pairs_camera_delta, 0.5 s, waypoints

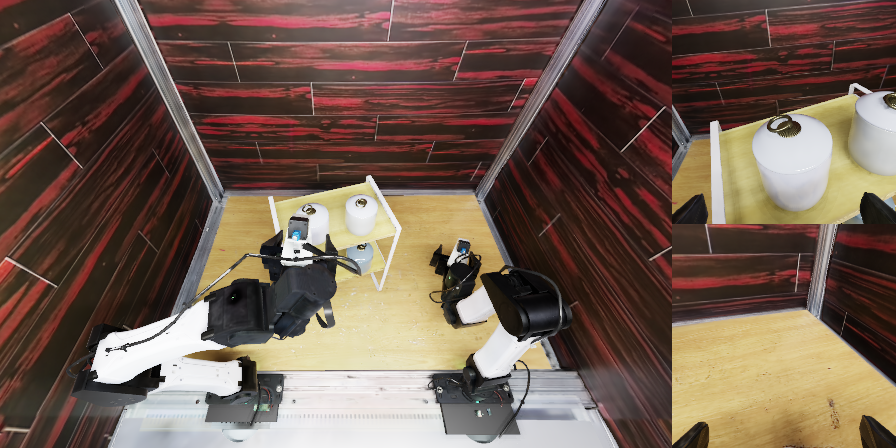R 390 91 901, 35 -63 69, 93 24 -26, 87. L -65 29 557, 5 -67 74, 99 10 2, 87. Camera 876, 0 -62 -78

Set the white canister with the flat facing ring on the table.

L: position x=+11 y=+46 z=+32 rotation rx=+4.2 ry=+1.7 rz=-3.8
